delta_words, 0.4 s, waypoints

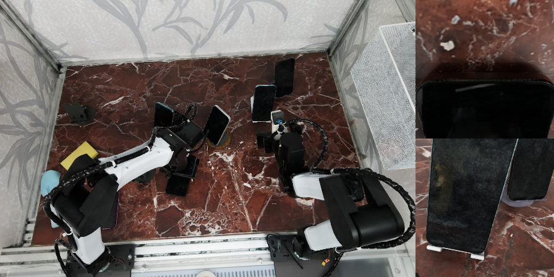R 214 786 380, -3 40 92, 98 -18 11, 91. L -106 851 245, 0 100 1, 98 0 -21, 72. Camera 864, -2 92 39, 100 2 0

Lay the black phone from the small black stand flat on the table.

R right 0 L left 2 near 2 tipnear 1 tipleft 1 close 35
